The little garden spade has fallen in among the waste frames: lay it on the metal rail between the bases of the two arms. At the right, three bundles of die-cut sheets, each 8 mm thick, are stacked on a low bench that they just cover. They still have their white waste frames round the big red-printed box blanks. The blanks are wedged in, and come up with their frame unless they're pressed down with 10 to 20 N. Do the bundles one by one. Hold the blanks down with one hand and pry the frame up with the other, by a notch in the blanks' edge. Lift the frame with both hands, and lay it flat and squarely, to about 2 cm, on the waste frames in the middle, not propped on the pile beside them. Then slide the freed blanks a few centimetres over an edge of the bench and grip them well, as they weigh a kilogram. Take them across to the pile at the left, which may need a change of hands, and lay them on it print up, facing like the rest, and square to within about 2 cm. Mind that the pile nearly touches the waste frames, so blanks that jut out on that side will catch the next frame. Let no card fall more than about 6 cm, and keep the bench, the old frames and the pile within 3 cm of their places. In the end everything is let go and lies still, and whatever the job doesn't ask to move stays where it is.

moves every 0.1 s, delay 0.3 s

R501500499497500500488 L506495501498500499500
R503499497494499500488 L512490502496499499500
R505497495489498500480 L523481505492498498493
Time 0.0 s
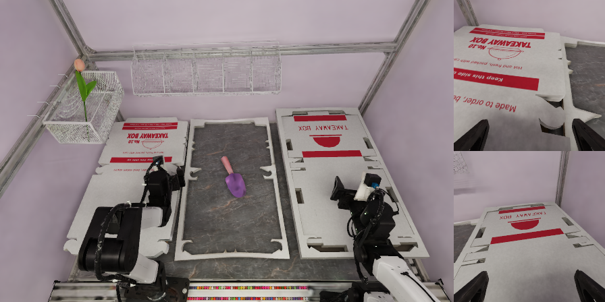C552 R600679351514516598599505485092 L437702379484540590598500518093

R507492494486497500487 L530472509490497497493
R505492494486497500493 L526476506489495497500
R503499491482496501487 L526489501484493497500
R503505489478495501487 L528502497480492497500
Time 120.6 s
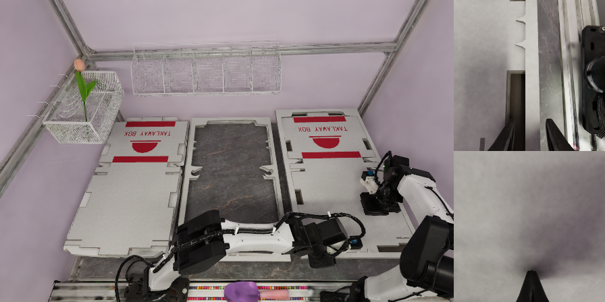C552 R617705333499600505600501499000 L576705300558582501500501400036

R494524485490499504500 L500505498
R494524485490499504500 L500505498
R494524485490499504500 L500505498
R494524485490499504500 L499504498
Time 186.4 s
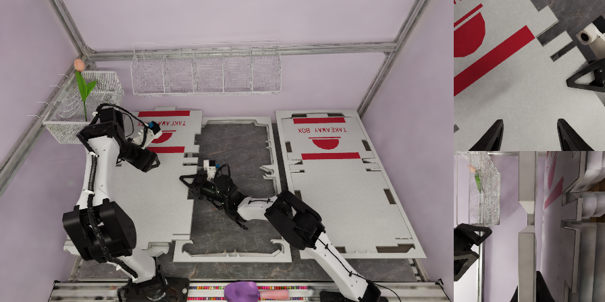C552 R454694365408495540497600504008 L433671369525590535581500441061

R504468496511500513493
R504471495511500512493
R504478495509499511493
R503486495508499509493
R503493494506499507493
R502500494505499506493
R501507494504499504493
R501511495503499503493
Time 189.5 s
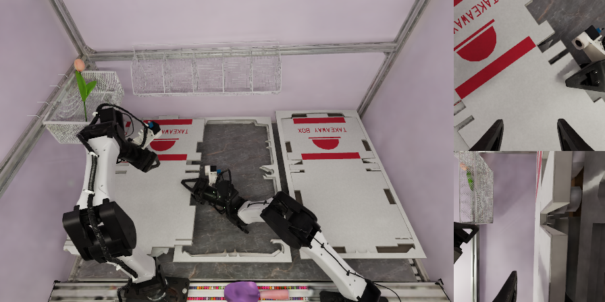C552 R454703363408496539497600502031 L433671369525590535581500441061

R500516498497500496500
R500516498497500496500
R500515498497500496500
R500515498497500496500
R500515498497500496500
R501514499497500496500
R503514502497500496500
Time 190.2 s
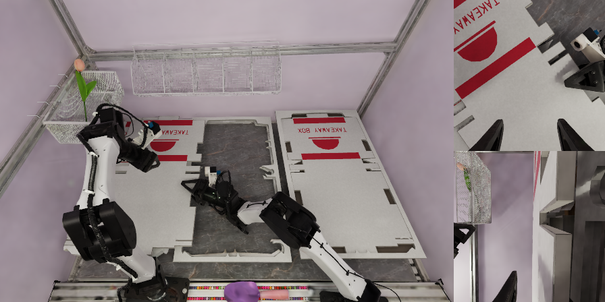C552 R454704363408497539498600502031 L433671369525590535581500441061

R504514504497501496500
R505514505497501496500
R505512505498501497500
R504510504
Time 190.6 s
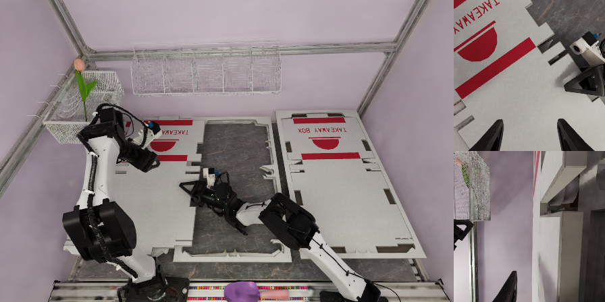C552 R453704361407497537498600501031 L433671369525590535581500441061

R502508501
R502506502
R502503502
R502501502
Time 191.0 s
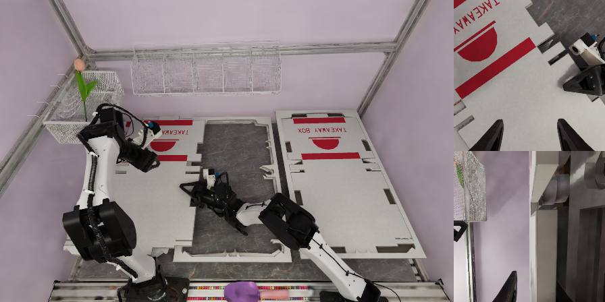C552 R453706361407500537500600500031 L433671369525590535581500441061

R502500501
hold
hold
hold
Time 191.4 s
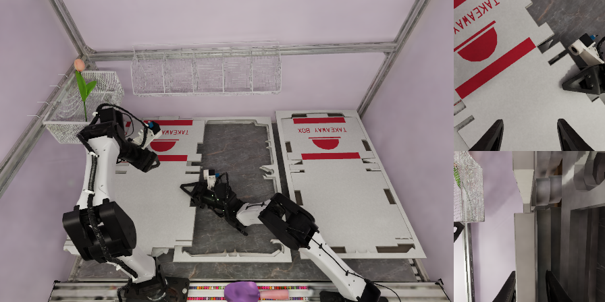C552 R453707361407501538501600499031 L433671369525590535581500441061

hold
R505500498 L501501501500502500493
R510500496 L503502501500504500493
R522498491 L505504502499510500489
R530491489 L508506503499515501492
R539491486 L510508504499519501488
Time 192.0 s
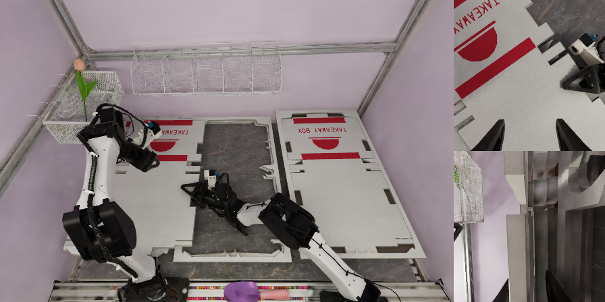C552 R454709361407502538501600498031 L433671369525590535581500441056

R541490486 L512508505499522501492
R529490491 L511505504499517500500
R526482492 L513505504499518500500
R527473491 L515506503498519499500
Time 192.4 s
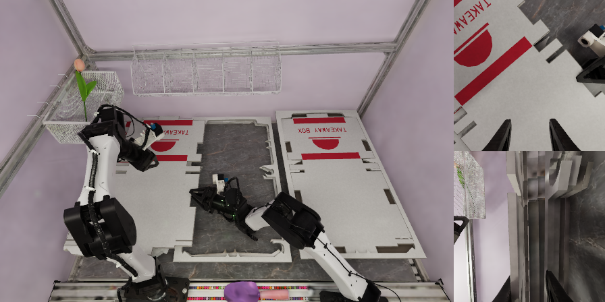C552 R464710356407501538501600499031 L433673370527591532574502433041

R524469492 L514506503498517499500
R522456495502500503500 L518510505498517499500
R518444496504500504500 L522513505498518499500
R521438493504499504500 L525515507498519499500
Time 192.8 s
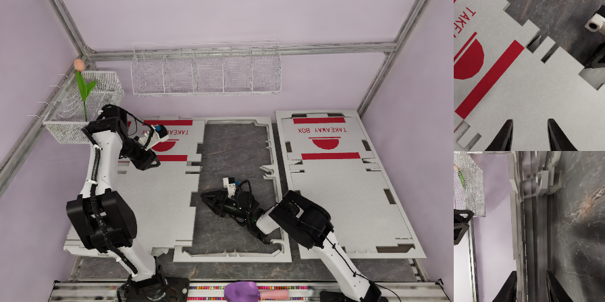C552 R474710353408505538504600496031 L435674371530592527563503422040

R526440499504501501500 L530520511498520499500
R530448504504502497500 L533524513499521500500
R528462506503503495500 L531522513499519500500
R529475512503504491500 L530522514500519500500
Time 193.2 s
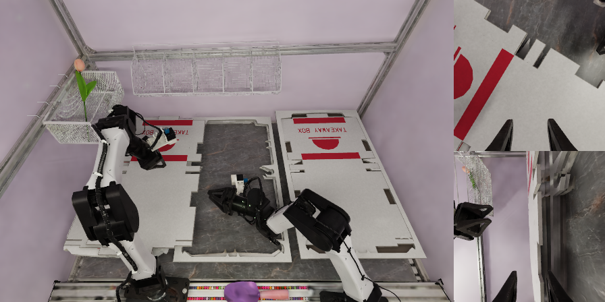C552 R481699351408504538503600497031 L440678373533592520549502413040

R531486516502505487500 L529522515500519500500
R532492519502506485500 L529522516501519500500
R535492521503506484500 L530523515500519500500
R535492521503506483500 L530524515500519500500
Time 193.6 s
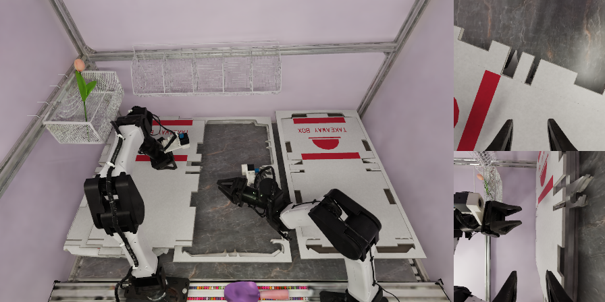C552 R491689355410507543507600500031 L449685376535593512533500405040

R533491521504506483500 L529523514500518500500
R533487523504506483500 L526523512500516500500
R533482525506507483500 L522522509499514500500
R534481525506507484500 L518521508499512500500
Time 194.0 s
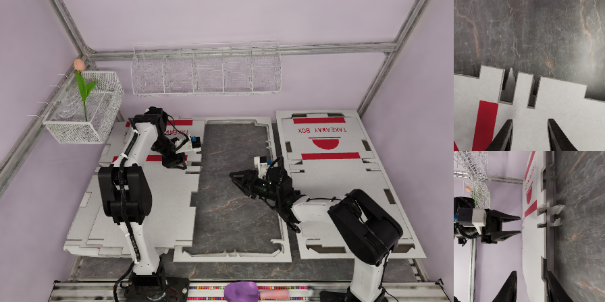C552 R502690363416521550524597500031 L457692380536593506515500401040

R536481526506508483500 L513517506500509500500
R534482525506508484500 L509514503499507500500
R531482523506507485500 L507511502499505500500
R525481517506506488500 L506512500498504500500
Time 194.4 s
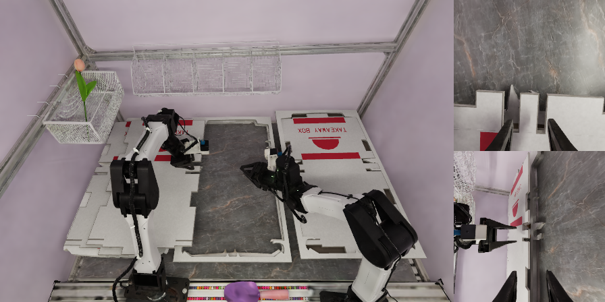C552 R513690371423533555539592500031 L463698383537593502503501400040

R521480514505505490500 L506511500498503500500
R518478512505504492500 L505510499498502500500
R515475512506504493500 L505510498497502500500
R514474511506504495500 L505510496496502500500
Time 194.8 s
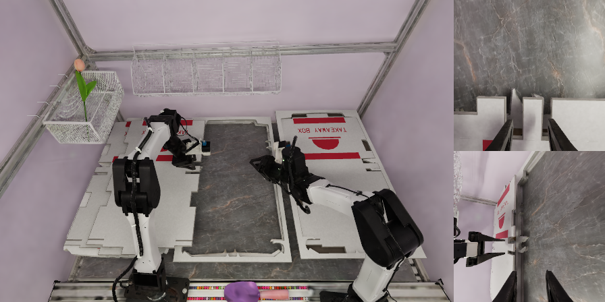C552 R521691377432541560551586499031 L464700384537593502500502400040

R511474510506503496500 L505510495496502500500
R510473509506503496500 L505510495496502500500
R509473509506503497500 L504509496496502500500
R509473509506503497500 L503507496497502500500
